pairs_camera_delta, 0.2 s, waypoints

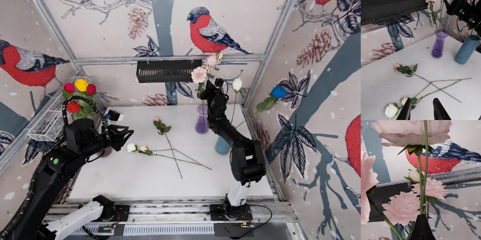R 150 -200 796, -11 -91 40, 97 -2 23, 3. L -218 45 625, 55 -29 79, 80 45 -39, 30. Camera 871, -2 -64 -77

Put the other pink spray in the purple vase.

R: position x=+10 y=+67 z=+25 rotation rx=+4.0 ry=-0.5 rz=-0.1 grip=-3 | L: position x=+0 y=+0 z=+0 rotation rx=-0.8 ry=-0.3 rz=-0.3 grip=+1
